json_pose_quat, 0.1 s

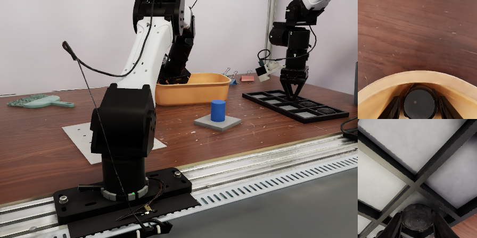R 290 -301 17, -1 -1 -100, 61 -79 0, 39. L 505 26 19, 47 13 -87, 26 -97 -1, 50. Camera -429 419 266, 86 -41 -32, -43 -90 0
{"right": {"position": [0.290, -0.301, 0.017], "rotation": [0.002, 0.947, 0.321, -0.006], "gripper": 0.039}, "left": {"position": [0.505, 0.026, 0.019], "rotation": [0.037, -0.959, -0.126, -0.252], "gripper": 0.050}}

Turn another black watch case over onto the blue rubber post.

{"right": {"position": [0.292, -0.300, 0.026], "rotation": [0.006, 0.947, 0.321, 0.009], "gripper": 0.031}, "left": {"position": [0.505, 0.025, 0.042], "rotation": [0.023, -0.956, -0.129, -0.264], "gripper": 0.052}}
